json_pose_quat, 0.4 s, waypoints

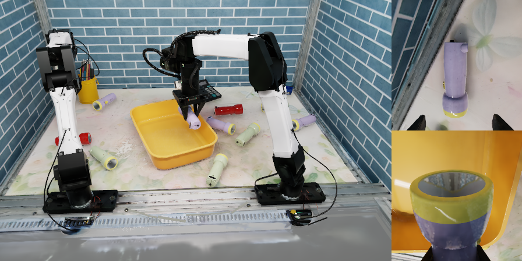R 241 -21 146, -1 -1 -100, 35 -94 1, 36. L 460 470 111, 2 28 -96, 49 -84 -24, 63. Camera -596 13 664, 82 -5 -57, -6 -100 1
{"right": {"position": [0.241, -0.021, 0.146], "rotation": [0.004, 0.984, 0.177, -0.006], "gripper": 0.036}, "left": {"position": [0.460, 0.470, 0.111], "rotation": [0.135, -0.958, -0.249, -0.045], "gripper": 0.063}}

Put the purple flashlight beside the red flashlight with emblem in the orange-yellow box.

{"right": {"position": [0.253, -0.050, 0.089], "rotation": [0.115, 0.977, 0.177, 0.017], "gripper": 0.000}, "left": {"position": [0.464, 0.493, 0.050], "rotation": [0.132, -0.960, -0.247, -0.035], "gripper": 0.062}}
